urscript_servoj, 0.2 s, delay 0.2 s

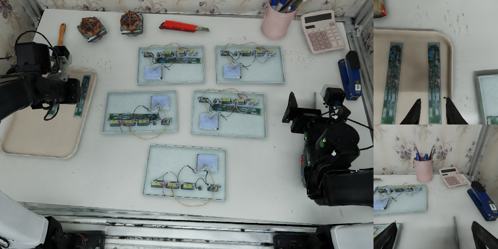R joints 2 90 9 72 10 0, 351 -312 128, 98 -12 -14, -12 -99 2, 95. L joints 6 103 60 -18 5 8, 416 335 57, 50 -3 -87, -4 -100 1, 30. Camera 5 -5 718, 42 1 -91, 0 -100 -1
servoj([0.0268, 1.5715, 0.1579, 1.2520, 0.1732, -0.0019]) # right
rq_move(0) # right
servoj([0.1035, 1.7998, 1.0550, -0.3086, 0.0900, 0.1331]) # left
rq_move(175) # left

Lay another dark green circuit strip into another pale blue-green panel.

servoj([0.0995, 1.8524, 1.0134, -0.2137, 0.0809, 0.1338]) # left
rq_move(158) # left
